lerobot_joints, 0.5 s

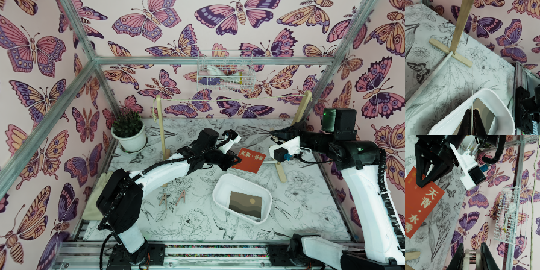R joints 2 68 87 -56 -39 -107, 294 -185 380, 59 66 -47, 43 25 87, 18. L joints -42 98 72 -7 33 -8, 300 -87 219, 16 -88 -44, -83 -36 42, 1. Camera -117 57 865, 65 0 -76, 1 -100 0
{"right_j1.pos": 2.4, "right_j2.pos": 68.3, "right_j3.pos": 87.1, "right_j4.pos": -56.0, "right_j5.pos": -39.2, "right_j6.pos": -106.6, "right_grip.pos": 19, "left_j1.pos": -42.5, "left_j2.pos": 97.8, "left_j3.pos": 72.3, "left_j4.pos": -7.2, "left_j5.pos": 32.6, "left_j6.pos": -8.2, "left_grip.pos": 1}

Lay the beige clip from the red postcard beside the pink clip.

{"right_j1.pos": 7.6, "right_j2.pos": 66.4, "right_j3.pos": 80.8, "right_j4.pos": -54.2, "right_j5.pos": -32.2, "right_j6.pos": -105.3, "right_grip.pos": 15, "left_j1.pos": -44.9, "left_j2.pos": 99.3, "left_j3.pos": 77.4, "left_j4.pos": -21.9, "left_j5.pos": 37.3, "left_j6.pos": -25.4, "left_grip.pos": 0}
